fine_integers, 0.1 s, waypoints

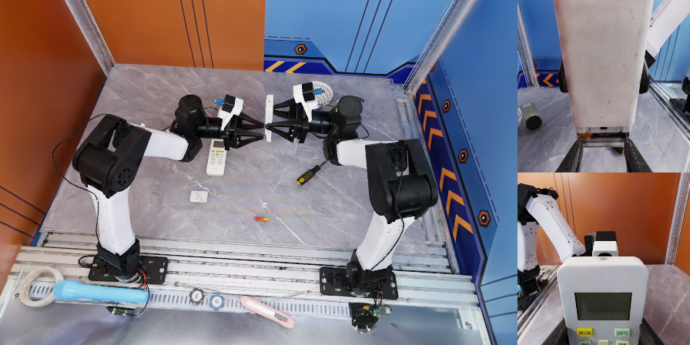R 346 -52 248, -1 100 6, 100 1 -2, 52. L 345 -19 193, -1 -100 1, -100 1 1, 36. Camera -162 -40 842, 50 2 -86, 6 -100 1
34552,-5168,24839,-11690,-11544,-12193,5208,34466,-1887,19294,12004,-11990,11948,3640

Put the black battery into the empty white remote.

34628,-5258,24819,-11652,-11484,-12315,1164,34463,-1904,19121,12146,-11922,11996,3176
